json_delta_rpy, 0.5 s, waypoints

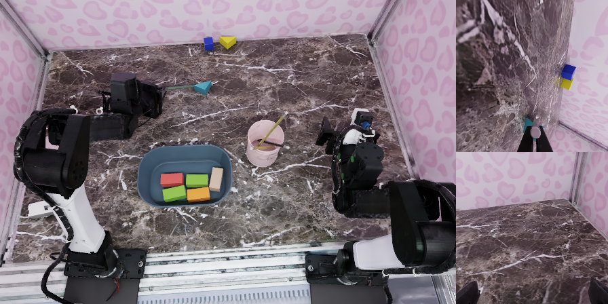R 369 -310 110, 98 -4 -21, -5 -100 -5, 94. L 499 208 54, 77 -34 -53, 54 -8 84, 5. Camera -47 -10 851, 40 1 -92, 3 -100 0

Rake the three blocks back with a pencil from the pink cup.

{"right": {"position": {"x": 0.1, "y": 0.0, "z": 0.2}}, "left": {"position": {"x": -67.1, "y": -10.9, "z": 9.2}, "rotation": {"roll": 0.3, "pitch": 2.1, "yaw": 2.2}, "grip": 0.00}}
